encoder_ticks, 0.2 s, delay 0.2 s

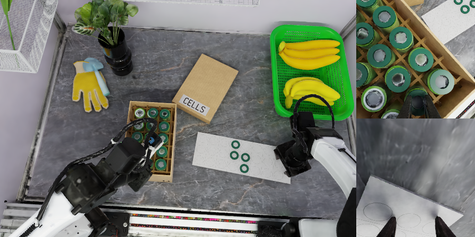R joints 2 90 48 -54 0 67, 217 -297 18, -9 0 -100, -91 -41 8, 49. L joints -42 52 50 -56 0 -1, 172 149 167, 38 -34 -86, -67 -75 0, 17. Camera 43 53 901, 34 2 -94, 6 -100 0
2071,3073,2589,1438,2043,2813,49,1565,2638,2616,1406,2043,2040,17

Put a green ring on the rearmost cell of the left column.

2072,3076,2585,1435,2043,2816,50,1541,2608,2692,1388,2022,2016,38
